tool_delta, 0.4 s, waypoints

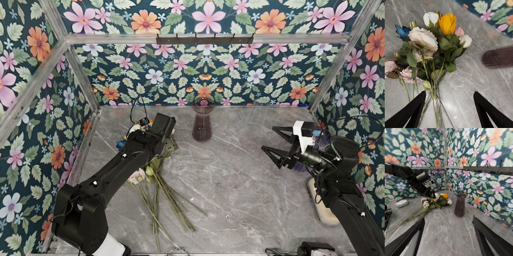R 242 564 417, -83 1 56, 56 0 83, 86. L -130 718 486, -8 85 53, 89 -17 42, 85. Camera 886, 0 77 63, 100 0 0

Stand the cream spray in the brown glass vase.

R517482521520500502499 L475462508521478491501
